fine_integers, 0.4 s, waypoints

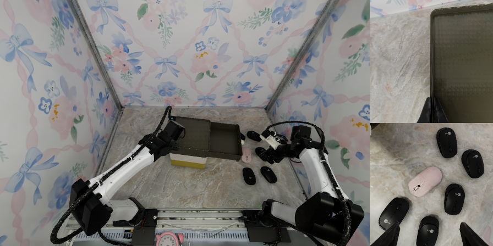R 274 -345 165, 44 20 -87, 59 -80 11, 76. L 310 151 223, 69 -2 -73, -13 -99 -10, 5. Camera -112 85 859, 64 -1 -77, 0 -100 1
27387,-34524,16463,-28291,-9722,-7732,7621,30978,15089,22319,-28671,2500,-11392,454

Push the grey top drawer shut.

30648,-25109,18734,-24649,-12753,-7133,6582,30988,15091,22319,-28665,2483,-11403,0
